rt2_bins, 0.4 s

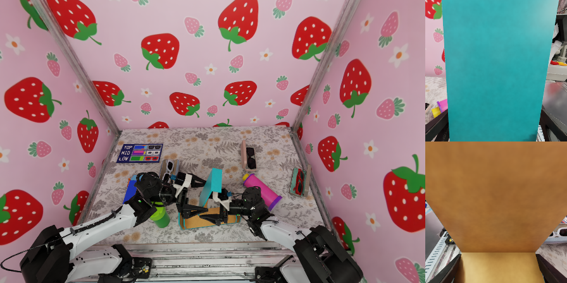R 192 0 202, 0 100 -4, 100 0 -4, 80. L 194 -7 286, 0 -100 0, -99 0 10, 96. Camera -77 -64 900, 64 6 -76, 7 -100 -2

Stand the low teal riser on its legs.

0 128 128 128 128 128 128 155 128 125 128 129 128 127 0
